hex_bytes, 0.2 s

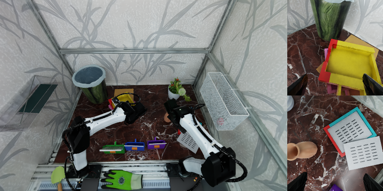R 234 718 364, 35 89 30, 61 3 -79, 91. L -171 687 461, -54 45 71, 74 -14 65, 90. Camera 893, 0 77 64, 100 0 0

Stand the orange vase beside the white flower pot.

74B71C85D82894E7E90158DC73D8AE8747E674D000
